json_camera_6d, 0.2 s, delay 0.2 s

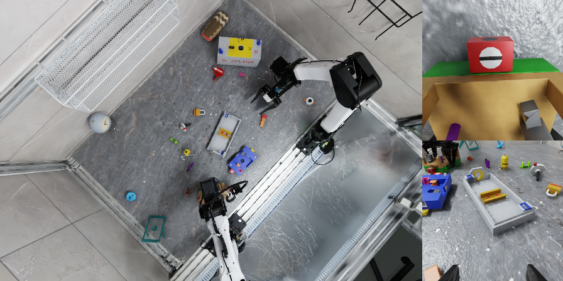R 207 -150 883, -74 62 28, -63 -77 5, 61. L 13 242 893, 1 7 100, 36 93 -7, 72. Camera 928, 0 -7 -100
{"right": {"position": [0.207, -0.150, 0.883], "rotation": [-0.247, 0.140, -0.959, -0.631, -0.775, 0.049], "gripper": 0.061}, "left": {"position": [0.013, 0.242, 0.893], "rotation": [0.932, -0.363, 0.015, 0.363, 0.929, -0.068], "gripper": 0.072}}

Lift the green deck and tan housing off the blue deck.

{"right": {"position": [0.207, -0.150, 0.883], "rotation": [-0.247, 0.140, -0.959, -0.631, -0.774, 0.049], "gripper": 0.060}, "left": {"position": [0.013, 0.242, 0.893], "rotation": [0.932, -0.362, 0.014, 0.362, 0.930, -0.068], "gripper": 0.085}}
